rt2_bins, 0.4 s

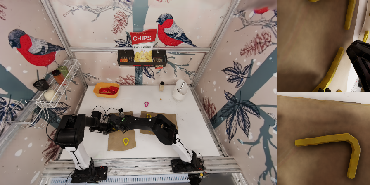R 313 110 34, 54 7 -84, 14 -99 1, 0. L 271 157 20, 4 -82 -57, 3 -57 82, 0. Camera -112 35 858, 67 -7 -74, -8 -100 2

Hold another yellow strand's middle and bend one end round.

0 128 129 120 128 128 128 255 128 127 129 128 128 128 255
